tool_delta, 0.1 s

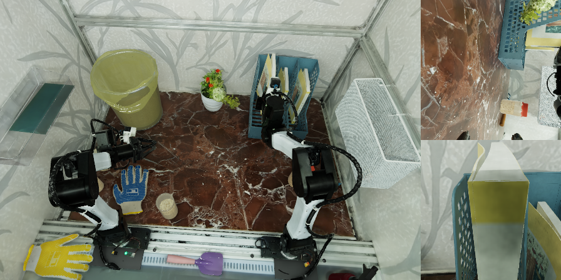R 241 698 690, 13 7 99, 99 1 -13, 17. L -236 830 503, 85 28 44, 26 -96 11, 28. Camera 938, 0 84 54, 100 0 0

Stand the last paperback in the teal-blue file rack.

R481499520500505501483 L500500500500500500501
